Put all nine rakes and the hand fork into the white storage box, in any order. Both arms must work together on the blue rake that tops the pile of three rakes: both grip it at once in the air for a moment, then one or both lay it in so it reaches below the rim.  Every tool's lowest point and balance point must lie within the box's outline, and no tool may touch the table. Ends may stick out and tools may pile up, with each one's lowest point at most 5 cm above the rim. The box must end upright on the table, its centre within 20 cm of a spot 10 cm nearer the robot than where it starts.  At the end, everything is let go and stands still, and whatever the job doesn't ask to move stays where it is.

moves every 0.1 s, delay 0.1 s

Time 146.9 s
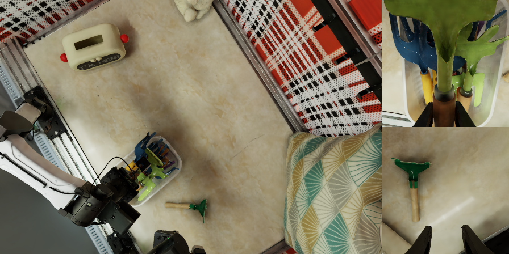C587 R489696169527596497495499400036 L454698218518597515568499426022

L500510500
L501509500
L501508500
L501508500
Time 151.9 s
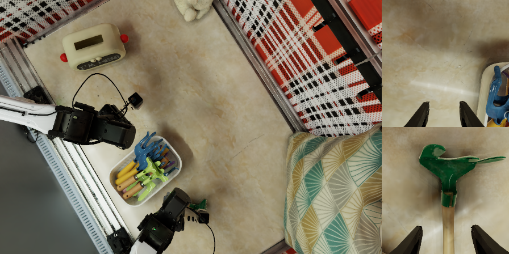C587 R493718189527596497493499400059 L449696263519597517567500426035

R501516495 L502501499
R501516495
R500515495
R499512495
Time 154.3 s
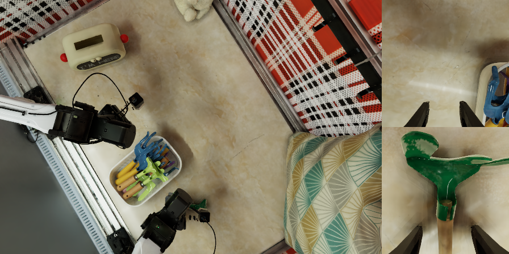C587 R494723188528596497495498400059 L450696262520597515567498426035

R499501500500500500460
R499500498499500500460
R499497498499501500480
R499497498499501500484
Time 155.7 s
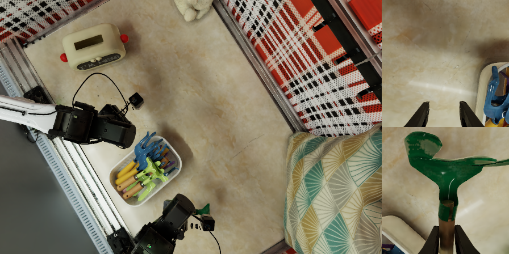C587 R495696191528596500495502400017 L450696262520597515567498426035

R469438508499485497490
R462449514500480496490
R461463516500478494490
R464470518501478492490
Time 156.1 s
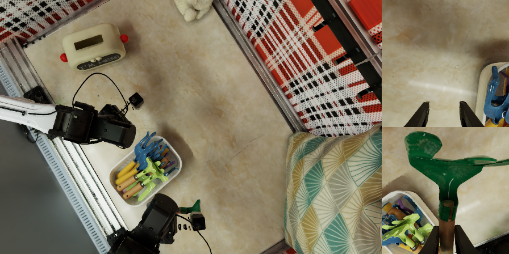C587 R486680196528596506512503401017 L450696262520597515567498426035

R478477512502485492490
R481477515504485490490
R481476519505484488490
R486477517506486489490
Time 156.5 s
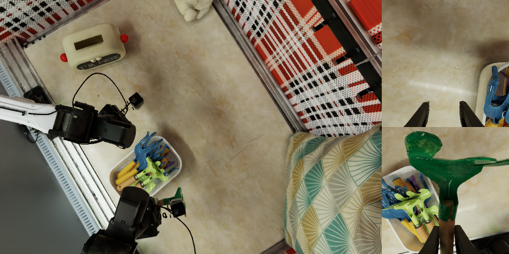C587 R475677201528595510532501405017 L450696262520597515567498426035

R483479520507485488490
R482482524508484487490
R486482521508487487490
R488496520507488488490
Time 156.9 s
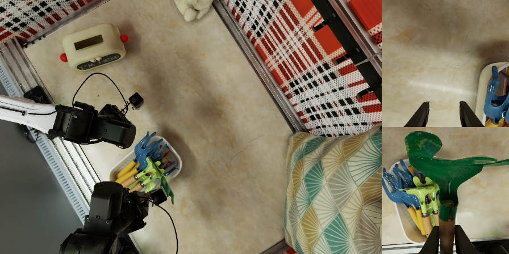C587 R466676207531593518549500413017 L450696262520597515567498426035

R493510517506490489490
R491517518506490489490
R494506517508492491490
R499501517510495492490
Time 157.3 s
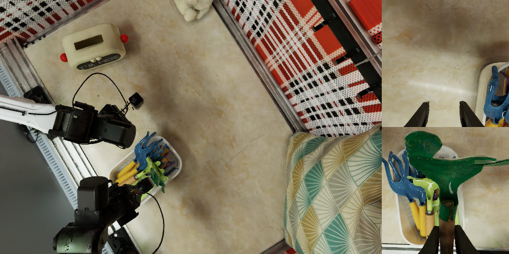C587 R461684210534592520560496420017 L450696262520597515567498426035

R504500515510498493490
R503503512508498493490
R502501512508498494490
R502498512508498494490
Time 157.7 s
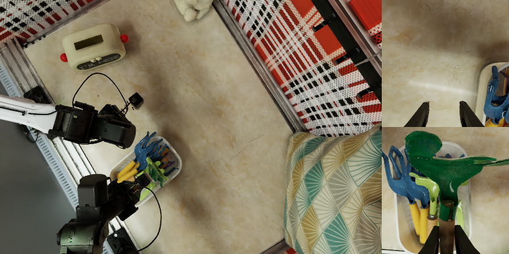C587 R460690211535591523562496422017 L450696262520597515567498426035

R503496511508499494490
R503494511508499494490
R503493510507499495490
R503493510507499495490
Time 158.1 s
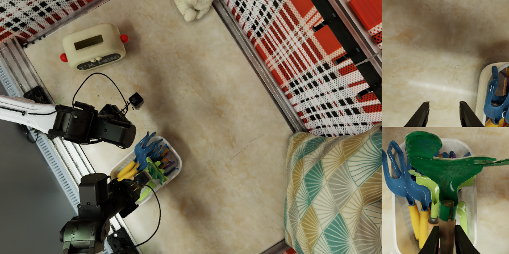C587 R459693212536590525563496423017 L450696262520597515567498426035

R503494509506499495490
R503493508506499495490
R503490508506500495490
R504488508506500495490
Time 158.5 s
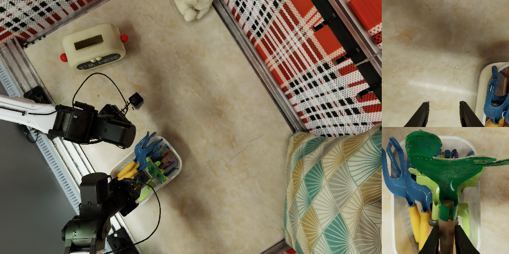C587 R459695213536590526564497423017 L450696262520597515567498426035

R504487507506500495490
R504487507505500495490
R504488506505500495490
R504488505505500496490
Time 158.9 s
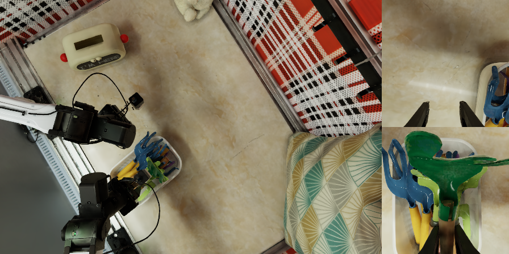C587 R459695213537589527564497423017 L450696262520597515567498426035

R503490505504500497490
R502492504503500498490
R500495503
R499497502
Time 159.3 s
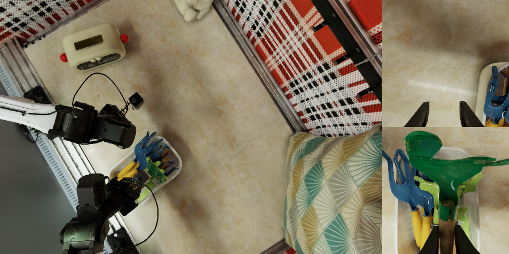C587 R460693214540587530564497423017 L450696262520597515567498426035

R499497502
R499498502
hold
hold
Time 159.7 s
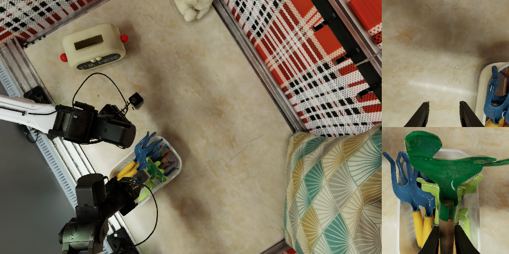C587 R460692215540586531564498423017 L450696262520597515567498426035

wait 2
R500504500
R500507500
R500509500
R500512499
R500516497
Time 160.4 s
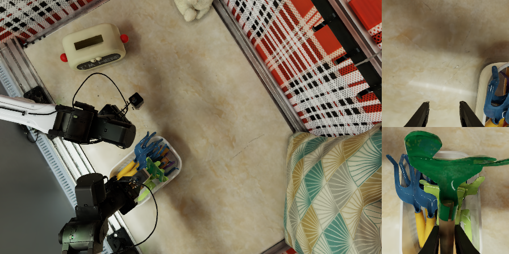C587 R460692216540586532564499423017 L450696262520597515567498426035

R500517496
R500517496
R500517496
R500517496
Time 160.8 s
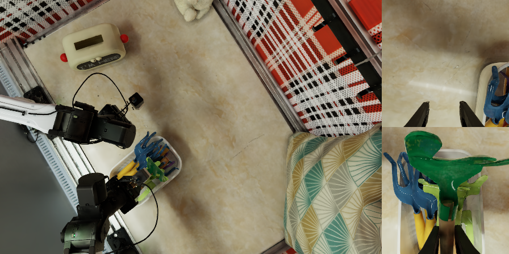C587 R460694216540586532564499423017 L450696262520597515567498426035

R500518496
R500518497
R500518497
R501519497
